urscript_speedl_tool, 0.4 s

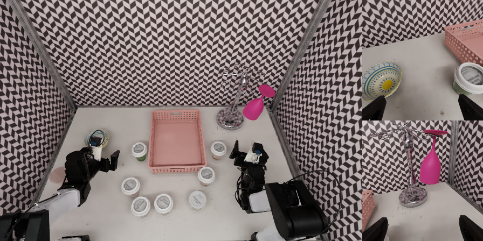R 285 731 481, 19 0 98, 98 7 -19, 94. L -310 757 473, 20 35 91, 97 6 -24, 93. Camera 884, 1 76 65, 100 -1 0

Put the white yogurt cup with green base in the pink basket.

speedl(in_tool([0.000, 0.000, 0.000, 0.00, 0.00, 0.00]), a=5) # right
rq_move(0) # right
speedl(in_tool([0.028, 0.089, 0.002, -0.46, -0.44, 0.30]), a=5) # left
rq_move(1) # left
